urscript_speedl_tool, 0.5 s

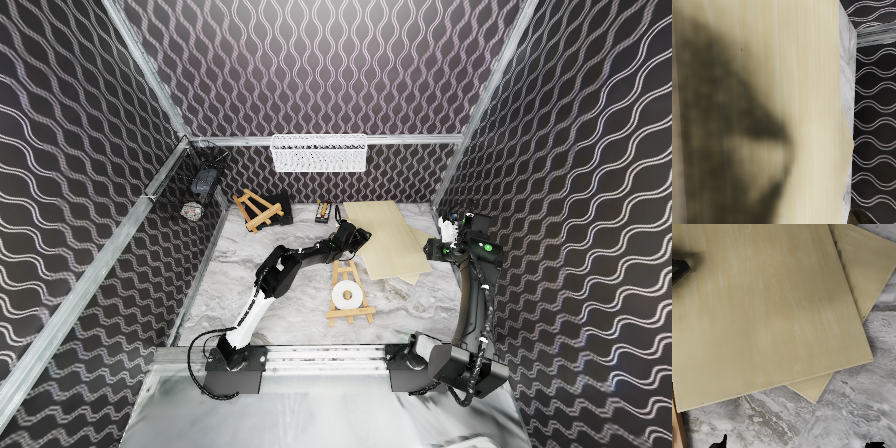R 327 633 403, -6 82 57, 99 10 -4, 60. L 129 837 596, 68 48 56, 52 -85 10, 59. Camera 911, 0 78 63, 100 0 0

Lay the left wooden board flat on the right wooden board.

speedl(in_tool([-0.006, -0.015, 0.007, 0.01, -0.01, -0.10]), a=5) # right
rq_move(90) # right
speedl(in_tool([0.007, -0.027, -0.071, 0.22, -0.02, 0.09]), a=5) # left
rq_move(92) # left
